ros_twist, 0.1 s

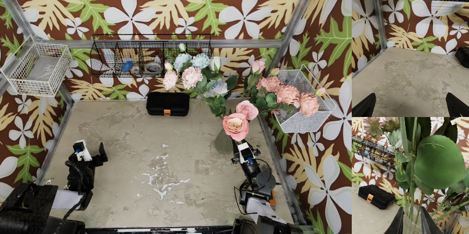R 300 -292 268, 90 32 29, 20 -91 37, 25. L 345 312 133, 97 19 -14, 20 -98 5, 94. Camera -97 -56 899, 62 -1 -78, -2 -100 0

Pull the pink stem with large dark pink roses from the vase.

right_twist: {linear: {x: 0.014, y: 0.006, z: 0.003}, angular: {x: 0.00, y: 0.00, z: 0.00}}
right_gripper: {position: 0.024}
left_twist: {linear: {x: 0.000, y: 0.000, z: 0.000}, angular: {x: 0.00, y: 0.00, z: 0.00}}
left_gripper: {position: 0.094}
